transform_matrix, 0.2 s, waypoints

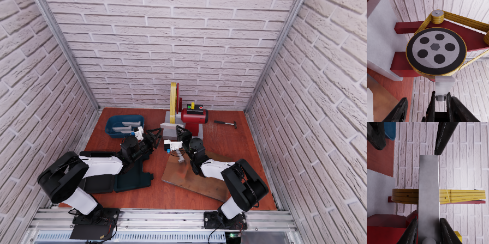R 381 -64 219, 87 49 -1, 0 2 100, 27. L 364 36 197, 79 -61 -8, 4 -8 100, 55. Camera -132 -80 887, 65 -1 -76, 2 -100 3
right matrix: -0.495 0.004 0.869 0.381 0.869 0.015 0.494 -0.064 -0.011 1.000 -0.011 0.219; gripper: 0.027
left matrix: 0.611 0.041 0.791 0.364 0.791 -0.077 -0.607 0.036 0.036 0.996 -0.080 0.197; gripper: 0.055

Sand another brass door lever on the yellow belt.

right matrix: -0.561 0.018 0.828 0.370 0.828 0.010 0.561 -0.028 0.002 1.000 -0.021 0.213; gripper: 0.000
left matrix: 0.610 0.016 0.792 0.369 0.792 -0.026 -0.609 0.049 0.011 1.000 -0.029 0.211; gripper: 0.056
